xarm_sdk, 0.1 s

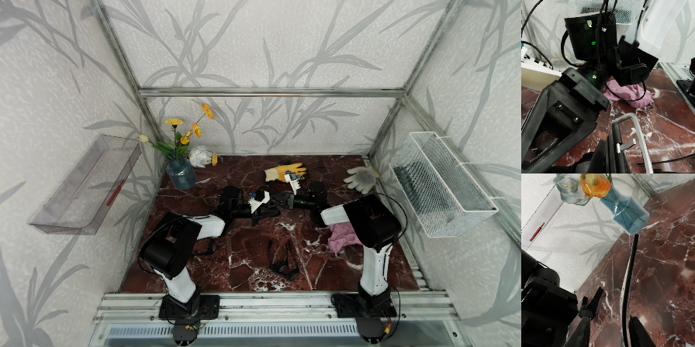R 371 8 134, 22 97 -8, 62 -20 -76, 32. L 293 7 162, 8 -99 -15, -100 -9 4, 3. Camera -121 63 880, 64 -1 -77, -1 -100 0
right.set_servo_cartesian([371.1, 8.1, 133.8, -96.2, -40.3, -8.8])
right.set_gripper_position(293)
left.set_servo_cartesian([293.1, 6.7, 161.6, 165.5, -81.2, -70.5])
left.set_gripper_position(27)

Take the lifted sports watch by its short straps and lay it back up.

right.set_servo_cartesian([369.1, 0.3, 136.1, -95.9, -40.6, -8.8])
right.set_gripper_position(297)
left.set_servo_cartesian([293.1, 6.5, 167.1, 175.2, -82.6, -80.2])
left.set_gripper_position(0)
